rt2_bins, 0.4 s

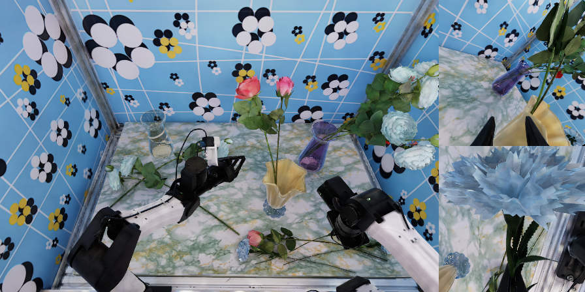R 165 -294 168, 17 -28 -94, -96 -24 -10, 2. L 374 7 242, 65 -75 -8, -50 -51 71, 33. Camera -114 67 888, 64 0 -77, 1 -100 0

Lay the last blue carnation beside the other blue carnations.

0 120 107 71 126 164 88 255 136 114 132 125 120 125 162
